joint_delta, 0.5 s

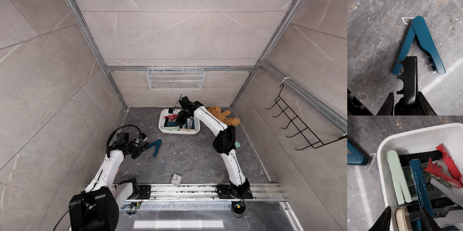R joints 33 137 134 -63 -18 -37, 440 35 147, 16 47 -87, 95 -30 1, 40. L joints 13 64 36 -41 22 47, 244 290 91, 40 -31 -86, -61 -79 0, 29. Camera -47 65 801, 64 0 -76, -1 -100 0

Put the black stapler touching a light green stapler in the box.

R436383318545492480507 L315557616497434326471
